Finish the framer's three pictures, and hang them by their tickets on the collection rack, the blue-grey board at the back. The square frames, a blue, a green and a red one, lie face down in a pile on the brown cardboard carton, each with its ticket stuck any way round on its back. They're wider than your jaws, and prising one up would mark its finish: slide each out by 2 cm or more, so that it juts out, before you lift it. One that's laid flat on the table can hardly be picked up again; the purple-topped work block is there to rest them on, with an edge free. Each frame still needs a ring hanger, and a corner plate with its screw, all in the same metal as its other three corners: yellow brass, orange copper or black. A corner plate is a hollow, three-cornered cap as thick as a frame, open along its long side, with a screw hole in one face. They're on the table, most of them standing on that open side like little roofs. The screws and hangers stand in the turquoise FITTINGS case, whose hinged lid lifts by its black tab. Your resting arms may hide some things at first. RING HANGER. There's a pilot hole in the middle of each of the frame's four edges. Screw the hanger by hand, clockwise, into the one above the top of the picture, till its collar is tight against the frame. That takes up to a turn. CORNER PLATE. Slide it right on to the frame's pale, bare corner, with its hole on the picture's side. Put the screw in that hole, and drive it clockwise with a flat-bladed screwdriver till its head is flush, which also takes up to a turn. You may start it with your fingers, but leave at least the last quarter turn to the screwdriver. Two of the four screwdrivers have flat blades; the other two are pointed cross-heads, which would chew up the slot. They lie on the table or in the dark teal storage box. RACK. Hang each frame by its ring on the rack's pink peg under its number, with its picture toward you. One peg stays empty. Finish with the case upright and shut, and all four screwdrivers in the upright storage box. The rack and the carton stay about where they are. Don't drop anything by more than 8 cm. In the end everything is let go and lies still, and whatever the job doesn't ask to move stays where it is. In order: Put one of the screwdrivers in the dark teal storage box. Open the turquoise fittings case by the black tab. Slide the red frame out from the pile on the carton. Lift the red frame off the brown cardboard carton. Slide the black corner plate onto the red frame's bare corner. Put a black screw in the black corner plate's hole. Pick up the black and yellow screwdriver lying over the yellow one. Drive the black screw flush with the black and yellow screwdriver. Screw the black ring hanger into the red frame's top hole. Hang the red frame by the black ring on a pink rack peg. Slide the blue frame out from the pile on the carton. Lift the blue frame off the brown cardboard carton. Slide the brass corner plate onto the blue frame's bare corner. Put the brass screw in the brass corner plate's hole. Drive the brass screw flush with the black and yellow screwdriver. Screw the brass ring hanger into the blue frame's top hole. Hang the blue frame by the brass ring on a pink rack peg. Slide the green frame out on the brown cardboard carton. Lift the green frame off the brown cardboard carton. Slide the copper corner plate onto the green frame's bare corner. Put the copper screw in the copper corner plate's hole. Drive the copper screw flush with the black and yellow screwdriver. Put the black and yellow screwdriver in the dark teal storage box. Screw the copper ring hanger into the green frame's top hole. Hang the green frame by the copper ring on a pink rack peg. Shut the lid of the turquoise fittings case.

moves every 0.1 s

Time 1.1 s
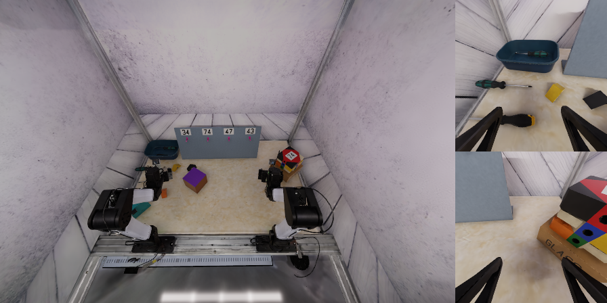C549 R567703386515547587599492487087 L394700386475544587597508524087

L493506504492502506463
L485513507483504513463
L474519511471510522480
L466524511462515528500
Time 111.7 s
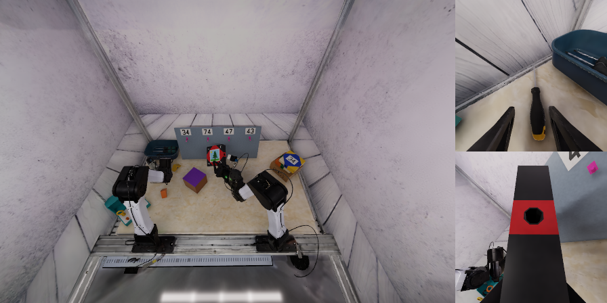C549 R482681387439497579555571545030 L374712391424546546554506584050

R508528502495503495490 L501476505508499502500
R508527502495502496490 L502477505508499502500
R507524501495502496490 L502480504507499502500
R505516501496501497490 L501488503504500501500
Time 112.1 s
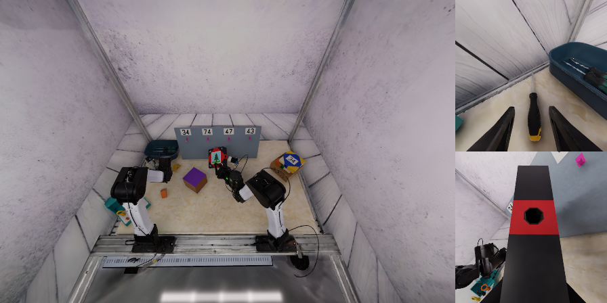C549 R484687387441502580558570541030 L375707393423541548554502584050

R502505500 L500496501
hold
L500502499
L500502499
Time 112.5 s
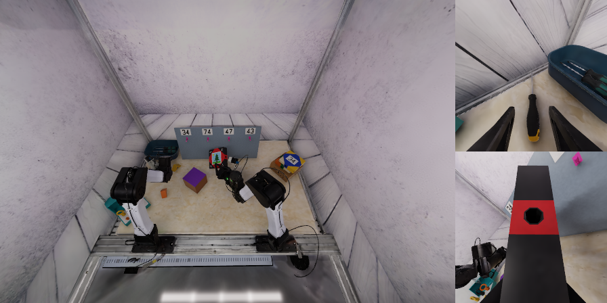C549 R485688387441503581559570540030 L375706393423540549554501584050

L500502499
L500502499
hold
R499497500
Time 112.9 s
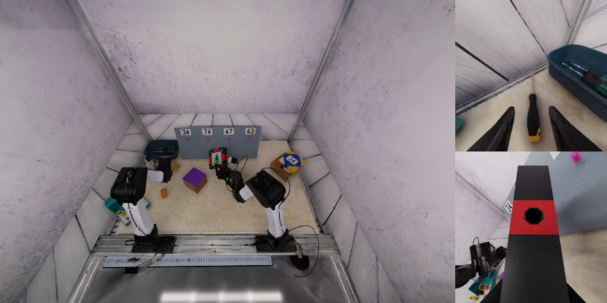C549 R485689387441504581559570539030 L375706393423541549554501584050

R499497500
R499496500
R499496500
R499496500
R499496500 L499512504501501500500
R499496500 L497521508
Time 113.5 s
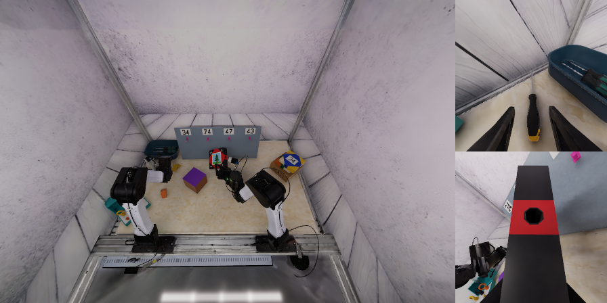C549 R485689387441505581559570539030 L375706393423540549554501584050

R499496500 L498522509
R499496500 L499529507500502499500
R500496500 L498526506
R499496500 L498524505
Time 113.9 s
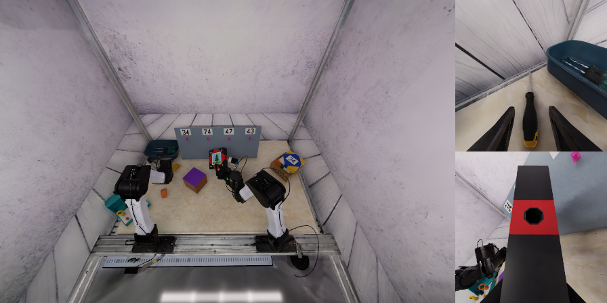C549 R485689387441505581559570539030 L375712395423539551555500584050

R499496500 L499524503
R500496500 L499523501
R499496500 L499521501
R500497500 L499520500498500500500
